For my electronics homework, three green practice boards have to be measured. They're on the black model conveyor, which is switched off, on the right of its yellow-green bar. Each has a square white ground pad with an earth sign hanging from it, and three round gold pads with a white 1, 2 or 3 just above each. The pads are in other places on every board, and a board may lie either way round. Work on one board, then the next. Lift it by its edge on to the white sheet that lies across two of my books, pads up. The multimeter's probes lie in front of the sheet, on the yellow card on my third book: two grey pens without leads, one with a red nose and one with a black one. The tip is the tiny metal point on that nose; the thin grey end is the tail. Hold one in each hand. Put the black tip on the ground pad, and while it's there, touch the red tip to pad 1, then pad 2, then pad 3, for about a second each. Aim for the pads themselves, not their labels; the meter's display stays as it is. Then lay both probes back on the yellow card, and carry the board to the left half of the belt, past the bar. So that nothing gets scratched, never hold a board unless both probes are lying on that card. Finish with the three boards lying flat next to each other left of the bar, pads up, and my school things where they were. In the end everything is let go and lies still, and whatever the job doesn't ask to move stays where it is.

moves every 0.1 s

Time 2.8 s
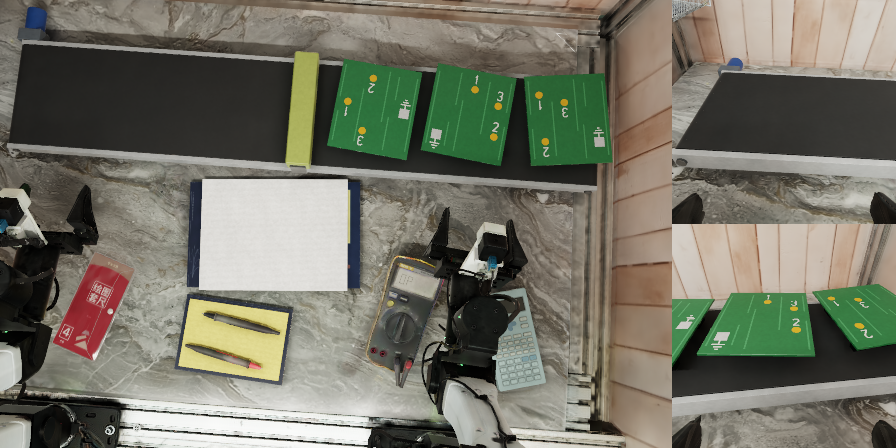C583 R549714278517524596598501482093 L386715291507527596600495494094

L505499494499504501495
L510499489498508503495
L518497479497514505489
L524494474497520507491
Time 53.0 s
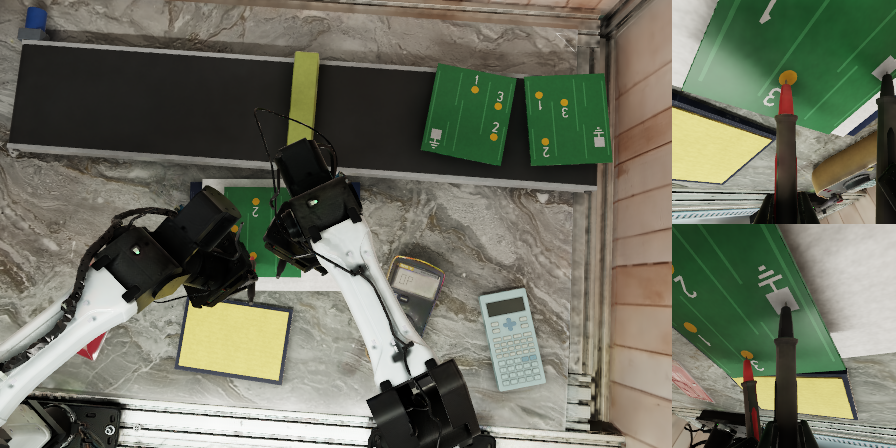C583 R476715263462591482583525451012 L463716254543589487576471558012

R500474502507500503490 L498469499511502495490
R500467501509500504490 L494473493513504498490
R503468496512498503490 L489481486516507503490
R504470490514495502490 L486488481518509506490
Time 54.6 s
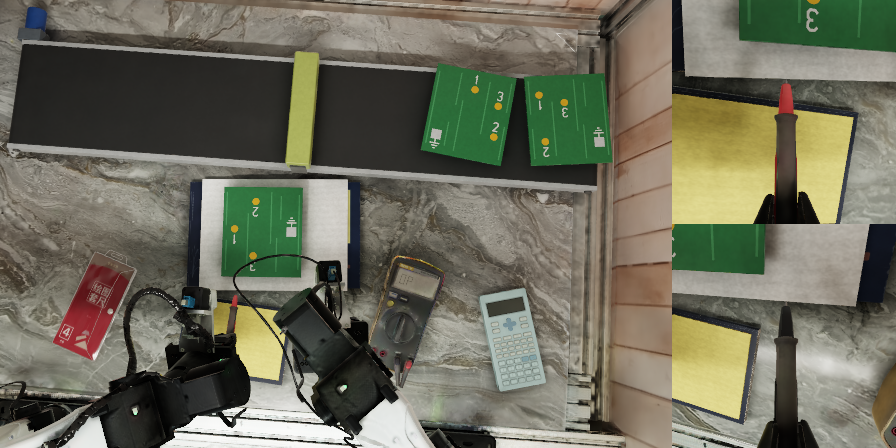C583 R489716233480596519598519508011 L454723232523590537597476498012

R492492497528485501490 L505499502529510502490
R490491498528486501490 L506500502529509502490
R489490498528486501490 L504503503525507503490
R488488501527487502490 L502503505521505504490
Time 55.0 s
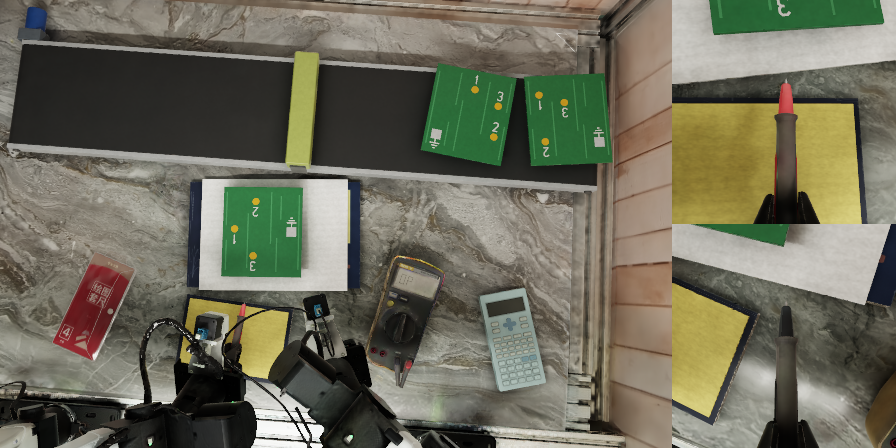C583 R490720227480592534595511528011 L455728229524582552597483482012

R489486505522491504490 L501498508516503502490
R489484507520493505490 L500496509512501502490
R488483507519494505490 L499496509510501502490
R487484504518494505490 L497499507508501503490
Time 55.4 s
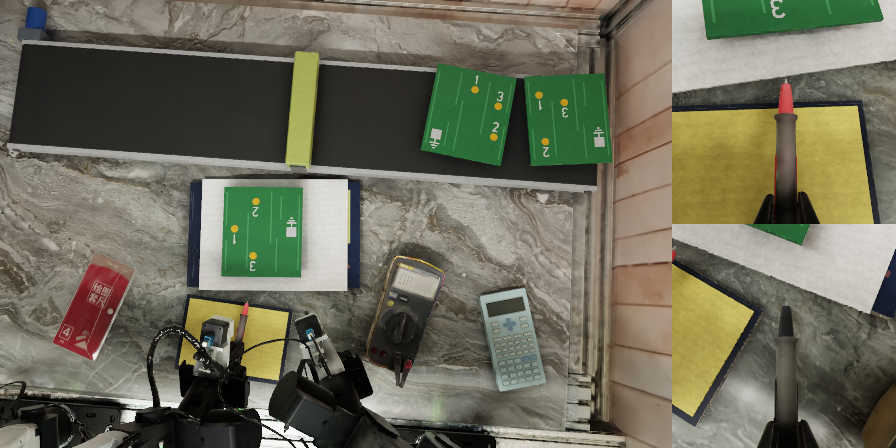C583 R490722225478587544592504539011 L456730229523579557597487479012

R488484504516495505490 L496499506507501504490
R489483505515496506490 L496499505506501504490
R489483504515496506490 L496499505506500504490
R489483503514495507490 L496498505506500504490
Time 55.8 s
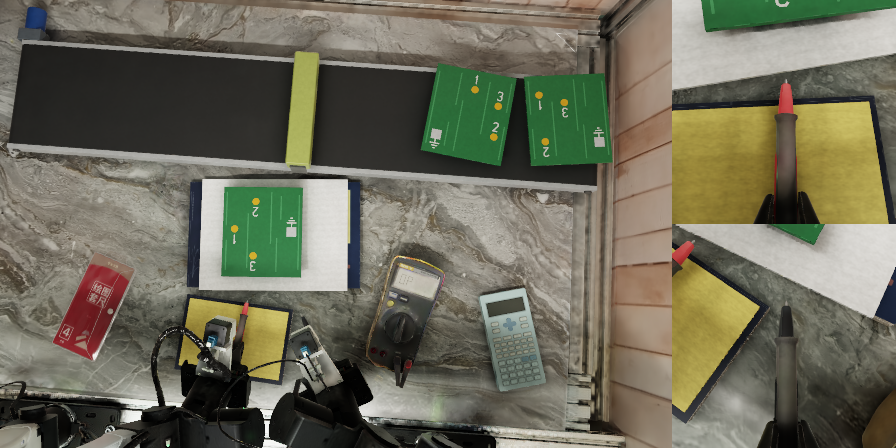C583 R490724223477583550589498545011 L455733229520579557597491479012

R489482505512497507490 L497495506506500502490
R489481508509499507490 L498493506505500501490
R488480509508500508490 L498491506505500500490
R488481508507500508490 L498491506505500501490
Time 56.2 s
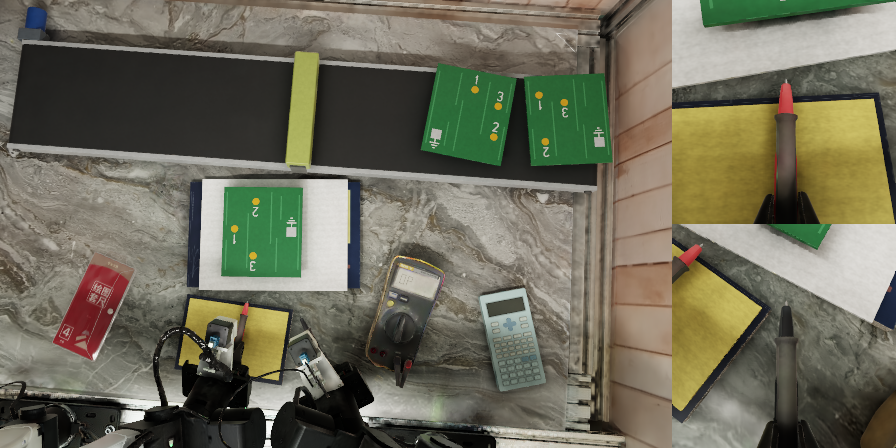C583 R490724223476581553589496546011 L455733229520580557597491478012

R488481507506500508490 L497491506505500501490
R489482506506500507490 L497491506505500501490
R490484505505500507490 L498492505505500501490
R492486504503500505490 L498493504504500500490
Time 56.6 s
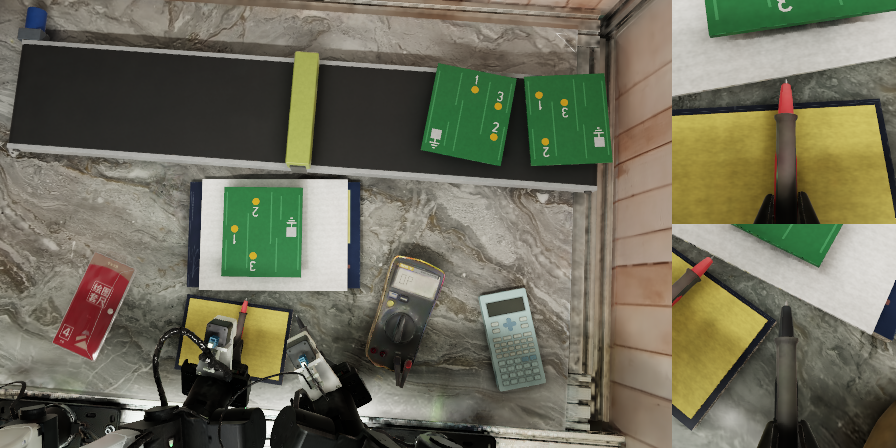C583 R488722224473578556589498546011 L455732230519578560597493478012

R494490504502500504490 L498494502
R496493502 L499495501
R496494502 L499497500
R497495502
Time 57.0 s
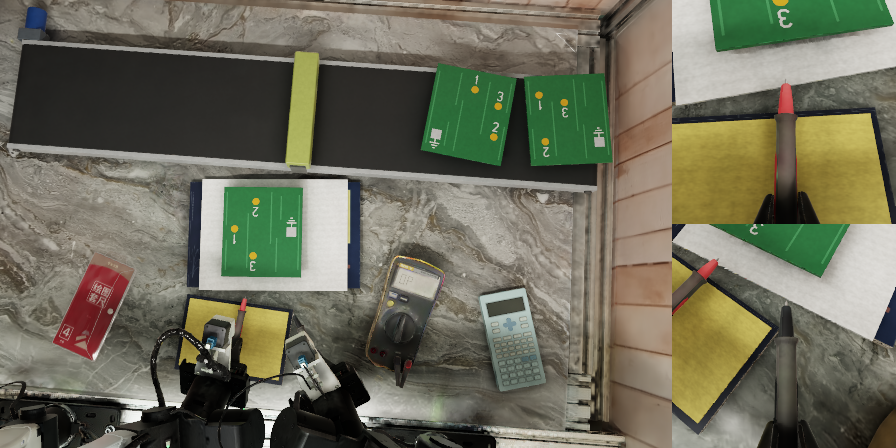C583 R487720224471577557588499547011 L455731231519576562597493478012

R498496501 L499501499
L499502499
L499501499
L500501499
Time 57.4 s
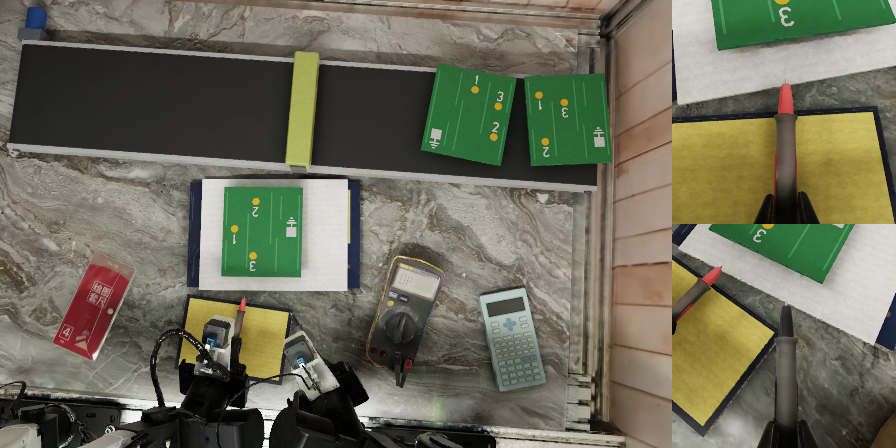C583 R487719225470576557588499547011 L454731231519576562597493478012

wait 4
L499505499499500502490
L497511499499500504490
L496514499499500506490
L495518499499500507490
L496516499499500506490
